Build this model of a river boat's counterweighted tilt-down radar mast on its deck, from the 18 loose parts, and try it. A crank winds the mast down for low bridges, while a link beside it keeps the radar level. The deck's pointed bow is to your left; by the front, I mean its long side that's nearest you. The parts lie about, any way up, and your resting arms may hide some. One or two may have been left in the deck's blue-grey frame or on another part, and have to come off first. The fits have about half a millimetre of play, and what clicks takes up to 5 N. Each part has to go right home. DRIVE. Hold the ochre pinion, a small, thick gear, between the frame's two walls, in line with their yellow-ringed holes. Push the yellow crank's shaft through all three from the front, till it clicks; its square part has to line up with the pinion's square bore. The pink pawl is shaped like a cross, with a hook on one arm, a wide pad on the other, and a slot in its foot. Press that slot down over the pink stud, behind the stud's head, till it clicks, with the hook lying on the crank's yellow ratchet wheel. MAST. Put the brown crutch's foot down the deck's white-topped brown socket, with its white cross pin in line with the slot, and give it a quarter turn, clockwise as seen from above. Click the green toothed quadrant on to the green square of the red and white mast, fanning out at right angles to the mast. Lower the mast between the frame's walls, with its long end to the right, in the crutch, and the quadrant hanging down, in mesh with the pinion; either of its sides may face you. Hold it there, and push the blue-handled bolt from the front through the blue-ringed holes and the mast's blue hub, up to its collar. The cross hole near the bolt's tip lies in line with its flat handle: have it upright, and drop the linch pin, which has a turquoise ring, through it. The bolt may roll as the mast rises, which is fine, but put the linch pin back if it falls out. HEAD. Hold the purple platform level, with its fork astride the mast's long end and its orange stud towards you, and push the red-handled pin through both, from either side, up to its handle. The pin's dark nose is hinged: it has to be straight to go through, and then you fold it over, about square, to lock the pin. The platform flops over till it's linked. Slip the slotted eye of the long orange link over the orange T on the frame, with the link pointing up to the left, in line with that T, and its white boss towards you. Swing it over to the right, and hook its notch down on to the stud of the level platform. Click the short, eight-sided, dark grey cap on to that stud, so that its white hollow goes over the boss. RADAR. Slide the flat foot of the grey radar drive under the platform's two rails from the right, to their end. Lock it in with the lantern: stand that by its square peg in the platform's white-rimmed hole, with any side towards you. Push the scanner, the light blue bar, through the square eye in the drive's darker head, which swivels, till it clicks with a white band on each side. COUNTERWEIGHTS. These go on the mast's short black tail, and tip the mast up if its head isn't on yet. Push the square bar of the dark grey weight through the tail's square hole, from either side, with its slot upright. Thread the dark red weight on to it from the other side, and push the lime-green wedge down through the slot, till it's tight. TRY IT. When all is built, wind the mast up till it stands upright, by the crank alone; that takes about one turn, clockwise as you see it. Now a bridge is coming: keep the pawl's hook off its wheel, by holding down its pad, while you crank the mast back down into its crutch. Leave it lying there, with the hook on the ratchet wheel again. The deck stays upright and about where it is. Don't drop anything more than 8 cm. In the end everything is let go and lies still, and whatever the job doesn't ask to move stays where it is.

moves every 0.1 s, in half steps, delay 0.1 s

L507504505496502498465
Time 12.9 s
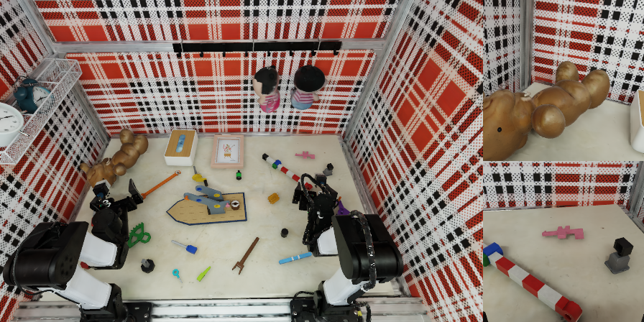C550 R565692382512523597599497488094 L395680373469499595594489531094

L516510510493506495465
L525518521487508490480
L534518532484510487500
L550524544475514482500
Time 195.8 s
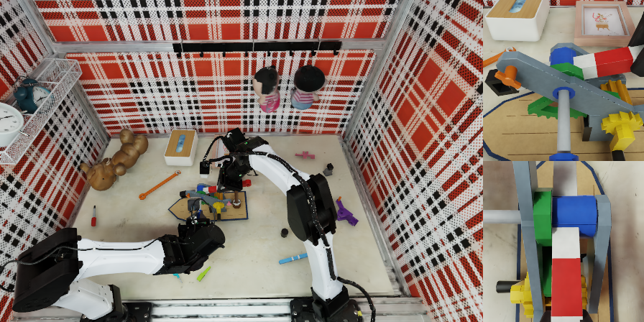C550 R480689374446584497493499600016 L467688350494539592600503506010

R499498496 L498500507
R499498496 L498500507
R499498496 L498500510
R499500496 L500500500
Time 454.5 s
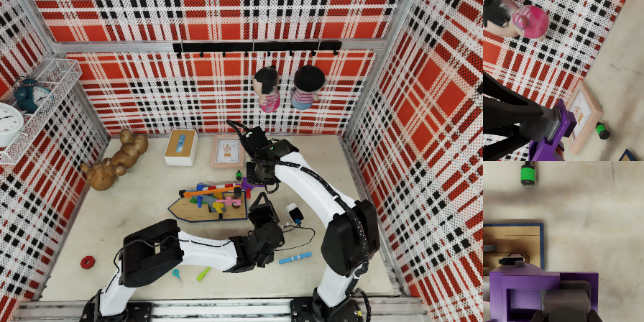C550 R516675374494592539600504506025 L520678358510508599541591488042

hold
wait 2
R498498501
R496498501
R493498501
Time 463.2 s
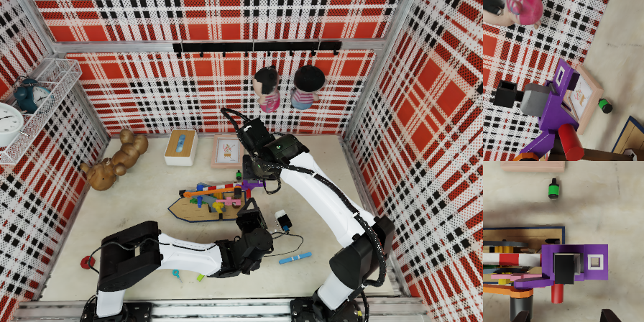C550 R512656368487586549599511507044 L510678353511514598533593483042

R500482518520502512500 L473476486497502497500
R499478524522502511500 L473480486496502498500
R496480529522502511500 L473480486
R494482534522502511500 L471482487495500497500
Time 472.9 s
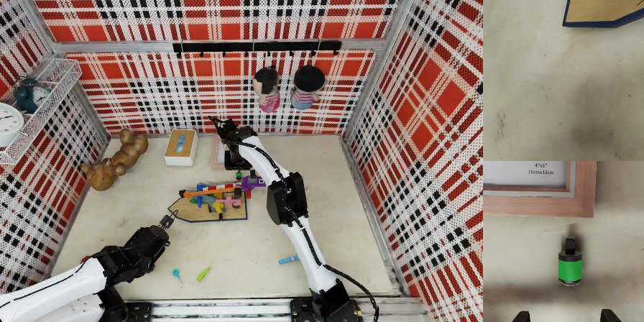C550 R497703407497596527600503502044 L425702337483569570577554465043

R502522493495500497500 L501478494475492474500
R502516496 L504478492474494475500
R502514496 L507478489475498476500
R502510496 L509476490478500477500
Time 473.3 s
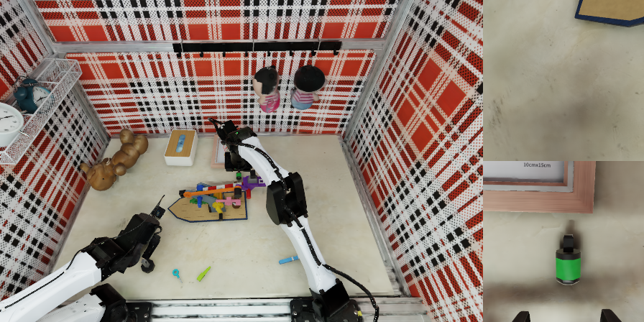C550 R498705406498597525600502502044 L423698337486577562584542466043

L511476491481502480500
L512474493482504481500
L513472494483506483500
R500494503 L513470497486506483500
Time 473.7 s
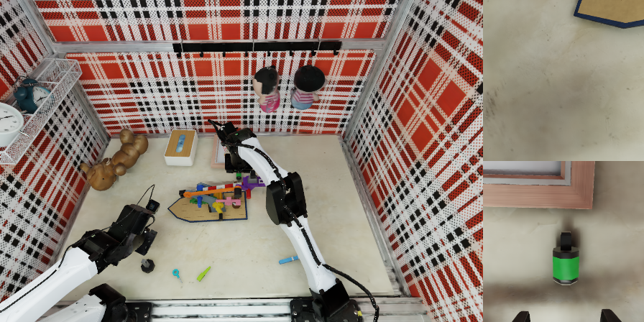C550 R498706405498597524600501502044 L423695337491582557588533466043

R500492503 L513470497487506485500
R498492504 L513470497487508485500
R498492504 L513470497487508485500
R500492503 L513468497490508485500
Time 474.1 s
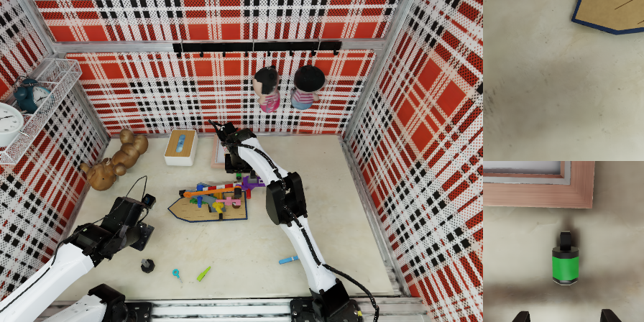C550 R498706405498597524600501502044 L423690337496585553590526466043

R500492503 L514468498490510485500
R500492503 L514468498490510485500
R498494501 L513466500491510486500
R498494501 L516466500493510485500
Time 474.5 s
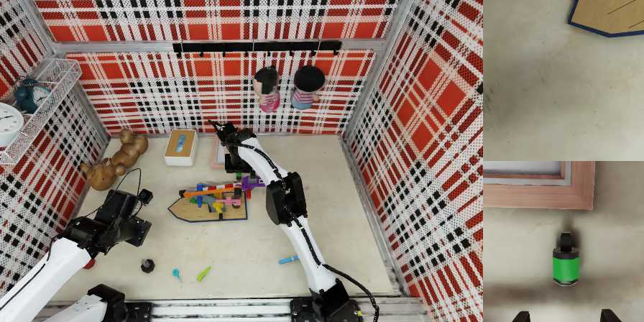C550 R498706406498597524600501502044 L423686338501587549592519465043

R498494501 L516466500494510487500
R501494502 L516466500494510487500
R501494502 L514466501496510485500
R500494500 L514466501496510485500
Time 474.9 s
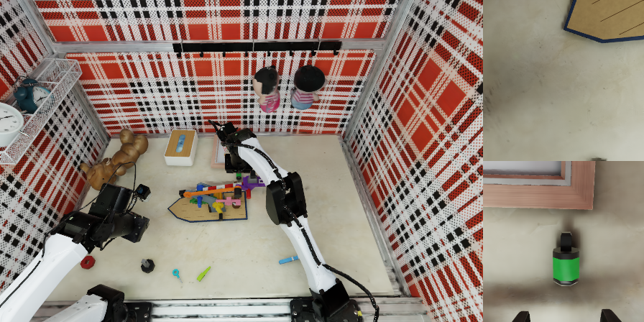C550 R498706406498597524600501502044 L423682338506588548592514463043

R500494500 L514464501496510485500
R500494500 L514464501496510485500
R500494500 L514462504497510487500
R500494500 L514464504498510486500
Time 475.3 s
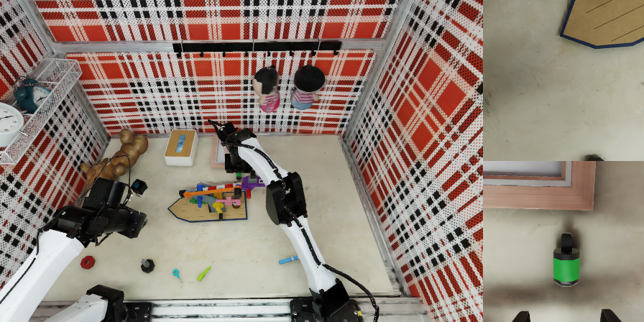C550 R498706406498597525600501502044 L423678339510588547592510463043

R500494500 L514464504498510486500
R501494502 L514464504498510486500
R500496500 L515464506500510487500
R500496500 L515464506500512487500
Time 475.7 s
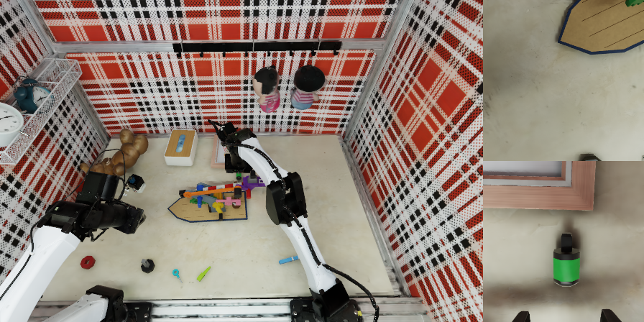C550 R498706406498597525600501502044 L423674340514588546593505462043

R500494500 L515470506501510489500
R501496502 L512474505501510489500
R500496500 L513480503501510492500
R500496500 L513482503502508493500
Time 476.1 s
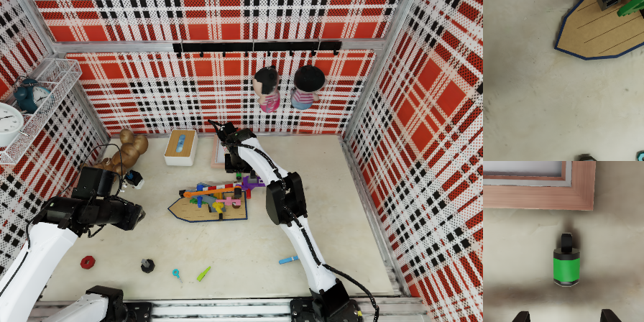C550 R498706406498597525600501502044 L424671341517587546592503461043

R500496500 L513484503502508493500
R501496502 L513486503502508493500
L513486503501508494500
L513486503501508494500
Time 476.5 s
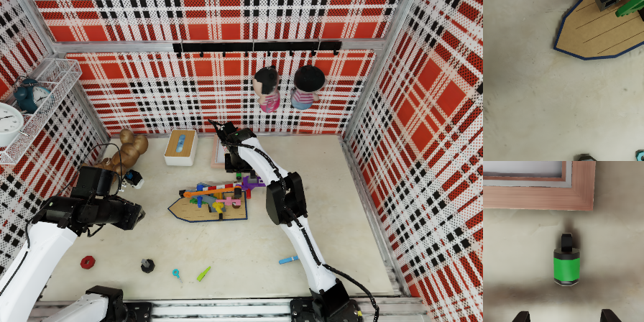C550 R498706406498597525600501502044 L424671341518587546592502460043

L510488502502506496500
L506494501
hold
hold
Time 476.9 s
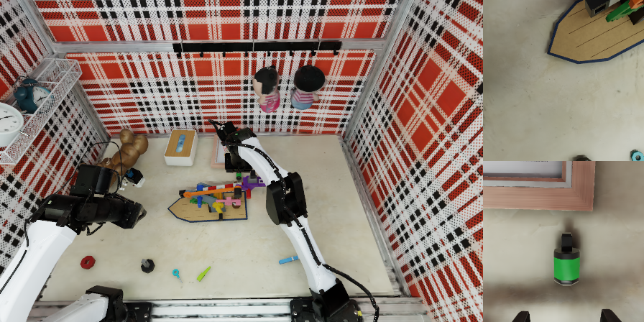C550 R498705406498597525600502502044 L425669341521587546591501458043

hold
hold
R496510508503500503500
R493518516505500503500
R494536518
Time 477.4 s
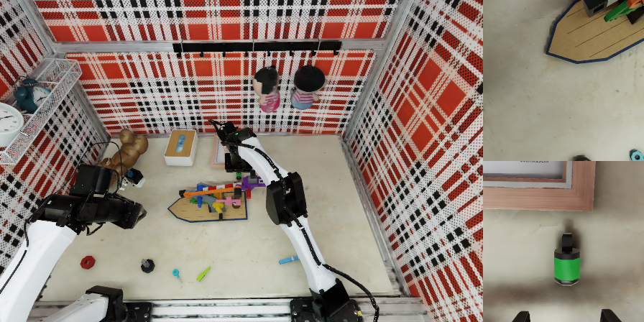C550 R497705407497597526600502502044 L425669341521587545591500458043

R497550515501500502500
R500558513
R502556514497500500500
R502564512
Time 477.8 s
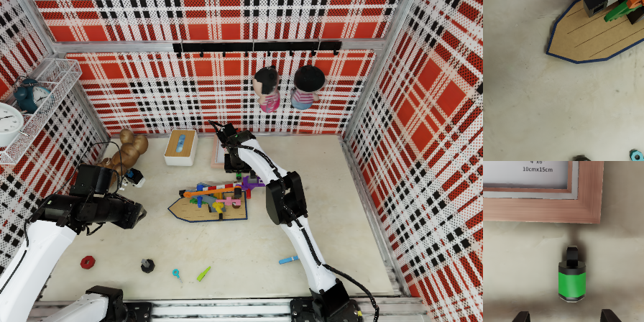C550 R497708409496596528600503502044 L425669341521587545591500458043

R502572506493500498500
R501578504492498496500
R503584500491498495500
R504582499491498495500
